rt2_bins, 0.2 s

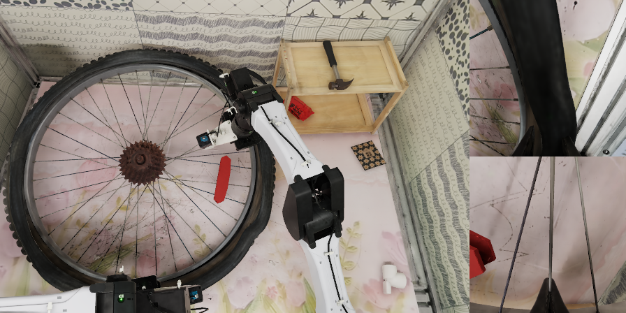R 482 -76 100, 20 19 -96, 88 40 26, 3. L 77 93 85, 23 -2 -97, -95 -20 -22, 27. Camera 5 -56 881, 48 -3 -88, 2 -100 4

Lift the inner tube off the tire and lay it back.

0 128 128 128 128 128 128 255 128 129 124 128 128 128 193
